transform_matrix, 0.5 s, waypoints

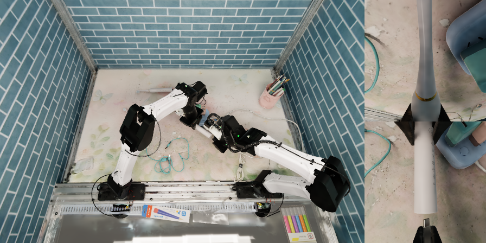R 212 -116 107, 41 32 -85, 74 -66 11, 8. L 290 -29 90, -12 -26 -96, 75 -66 8, 23. Camera -157 50 930, 49 -2 -87, -2 -100 1
right matrix: 0.526 0.743 0.413 0.212 0.680 -0.660 0.320 -0.116 0.510 0.113 -0.853 0.107; gripper: 0.008
left matrix: 0.653 0.747 -0.122 0.290 0.706 -0.659 -0.258 -0.029 -0.273 0.082 -0.959 0.090; gripper: 0.023

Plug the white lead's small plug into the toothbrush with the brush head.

right matrix: 0.528 0.740 0.417 0.216 0.680 -0.663 0.314 -0.110 0.509 0.118 -0.853 0.106; gripper: 0.000
left matrix: 0.653 0.747 -0.120 0.290 0.706 -0.659 -0.259 -0.029 -0.273 0.084 -0.958 0.090; gripper: 0.000
